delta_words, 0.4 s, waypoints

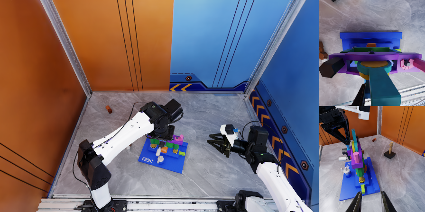R 231 669 380, -85 24 46, 47 1 88, 26. L 10 665 393, 8 97 25, 96 -1 -28, 21. Camera 872, -1 75 66, 100 1 0

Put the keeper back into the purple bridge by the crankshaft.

R tipaway 0 L left 2 down 9 near 1 tipnear 1 tipleft 1 open 23
